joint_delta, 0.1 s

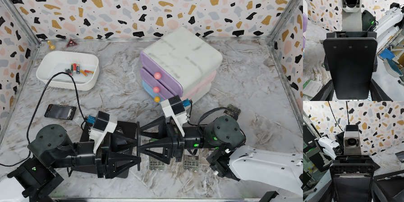R joints 42 87 24 75 -52 41, 161 27 238, -10 99 12, 85 15 -50, 57. L joints -36 49 15 24 47 -24, 141 48 210, 11 -99 -11, -85 -15 50, 56. Camera 7 -5 697, 50 3 -87, 3 -100 -2

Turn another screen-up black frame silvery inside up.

R500500500500500500491 L500500500500500500516
